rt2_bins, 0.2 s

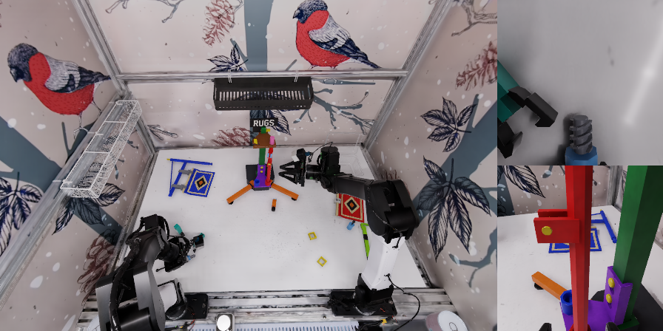R 436 -75 178, 23 96 -17, 97 -24 -1, 30. L 155 303 19, 11 -28 -95, -94 -34 -1, 16. Camera -126 65 876, 65 -1 -76, -2 -100 -1

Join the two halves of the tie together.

0 119 114 122 110 136 125 169 126 129 138 128 129 128 255
